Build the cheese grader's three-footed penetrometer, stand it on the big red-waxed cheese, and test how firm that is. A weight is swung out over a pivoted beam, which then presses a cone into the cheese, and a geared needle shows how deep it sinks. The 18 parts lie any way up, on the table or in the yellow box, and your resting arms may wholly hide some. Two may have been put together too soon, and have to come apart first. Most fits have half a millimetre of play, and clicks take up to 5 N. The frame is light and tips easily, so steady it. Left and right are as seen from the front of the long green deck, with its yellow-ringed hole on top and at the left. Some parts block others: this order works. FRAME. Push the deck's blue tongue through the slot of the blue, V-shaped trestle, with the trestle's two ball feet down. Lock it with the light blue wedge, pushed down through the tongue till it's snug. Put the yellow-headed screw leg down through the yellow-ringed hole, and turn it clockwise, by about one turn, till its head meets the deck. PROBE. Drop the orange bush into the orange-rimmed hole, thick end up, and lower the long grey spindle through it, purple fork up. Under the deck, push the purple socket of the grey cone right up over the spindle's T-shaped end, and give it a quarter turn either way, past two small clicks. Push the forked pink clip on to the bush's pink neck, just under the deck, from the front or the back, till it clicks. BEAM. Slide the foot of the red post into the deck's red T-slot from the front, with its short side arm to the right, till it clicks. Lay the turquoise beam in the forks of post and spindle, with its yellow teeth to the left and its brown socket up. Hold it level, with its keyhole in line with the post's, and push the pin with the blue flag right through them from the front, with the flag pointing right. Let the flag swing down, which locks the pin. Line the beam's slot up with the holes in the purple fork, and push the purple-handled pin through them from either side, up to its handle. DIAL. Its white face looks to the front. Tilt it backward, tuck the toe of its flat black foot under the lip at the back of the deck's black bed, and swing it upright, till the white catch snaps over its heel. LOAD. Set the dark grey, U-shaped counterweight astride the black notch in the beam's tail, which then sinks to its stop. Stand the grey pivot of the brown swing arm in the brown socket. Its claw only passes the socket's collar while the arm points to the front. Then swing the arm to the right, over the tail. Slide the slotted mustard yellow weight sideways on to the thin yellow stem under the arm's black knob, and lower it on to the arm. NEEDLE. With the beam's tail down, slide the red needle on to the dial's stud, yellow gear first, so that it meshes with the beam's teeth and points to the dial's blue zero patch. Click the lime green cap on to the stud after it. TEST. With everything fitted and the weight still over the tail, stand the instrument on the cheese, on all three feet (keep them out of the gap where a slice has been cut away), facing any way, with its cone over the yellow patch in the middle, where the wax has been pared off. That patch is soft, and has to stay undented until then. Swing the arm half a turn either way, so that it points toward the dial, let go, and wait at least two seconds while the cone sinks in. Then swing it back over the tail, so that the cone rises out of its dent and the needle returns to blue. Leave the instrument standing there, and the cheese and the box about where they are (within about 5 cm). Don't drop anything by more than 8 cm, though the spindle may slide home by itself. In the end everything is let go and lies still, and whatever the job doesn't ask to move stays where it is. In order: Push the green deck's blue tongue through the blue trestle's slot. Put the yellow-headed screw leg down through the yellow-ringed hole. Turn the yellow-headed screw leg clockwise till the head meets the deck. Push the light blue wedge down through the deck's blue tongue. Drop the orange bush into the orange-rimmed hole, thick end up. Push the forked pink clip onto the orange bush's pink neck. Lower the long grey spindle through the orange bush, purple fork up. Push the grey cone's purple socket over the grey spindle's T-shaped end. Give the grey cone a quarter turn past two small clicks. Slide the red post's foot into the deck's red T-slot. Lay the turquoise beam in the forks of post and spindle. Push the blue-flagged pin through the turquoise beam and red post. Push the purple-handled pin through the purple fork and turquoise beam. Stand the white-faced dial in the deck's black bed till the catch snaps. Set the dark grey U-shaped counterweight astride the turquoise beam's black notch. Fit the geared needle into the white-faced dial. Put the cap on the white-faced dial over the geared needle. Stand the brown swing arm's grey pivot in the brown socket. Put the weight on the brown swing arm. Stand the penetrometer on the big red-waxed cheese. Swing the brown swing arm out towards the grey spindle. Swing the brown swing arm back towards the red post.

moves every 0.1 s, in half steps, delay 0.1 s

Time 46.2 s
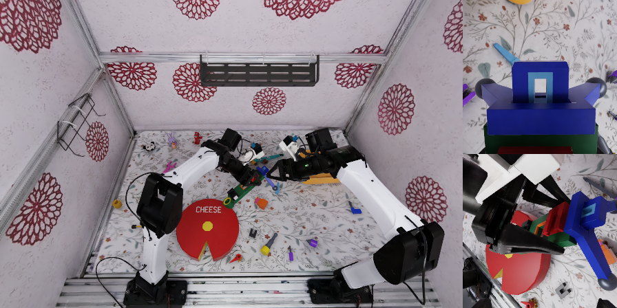C551 R538664358432570521571556542072 L525687369571570497538457418060

R486508497590442459500
R484508498590442459500
R483506502590444459500
R483506502590444457500
